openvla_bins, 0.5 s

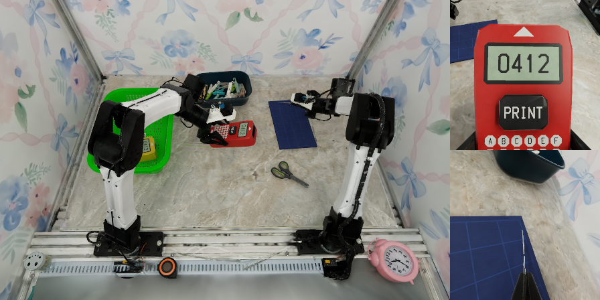R 288 -193 1067, -70 -20 68, 23 -97 -4, 0. L 3 -55 877, 77 45 45, -17 82 -54, 71. Camera 842, 1 -53 -84

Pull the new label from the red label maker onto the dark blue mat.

128 128 128 128 127 127 0 128 128 128 128 128 128 165
